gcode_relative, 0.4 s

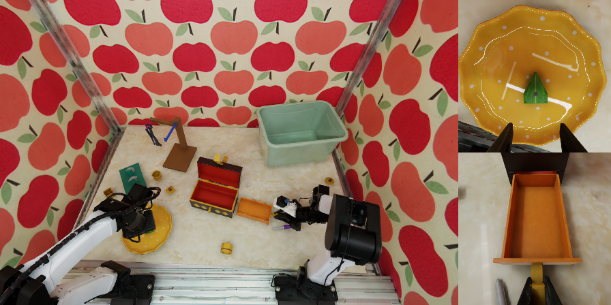R 248 -241 31, 20 75 -63, 96 -27 -2, 14. L 180 259 76, 15 6 -99, 38 -93 0, 47. Camera -87 -64 885, 61 2 -79, 1 -100 -1

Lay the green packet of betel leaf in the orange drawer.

T1 G91 G1 X0.0 Y0.0 Z0.0 A0.0 B0.0 C0.0 S0.0
T2 G91 G1 X2.8 Y0.9 Z-13.4 A0.0 B0.0 C0.0 S48.2
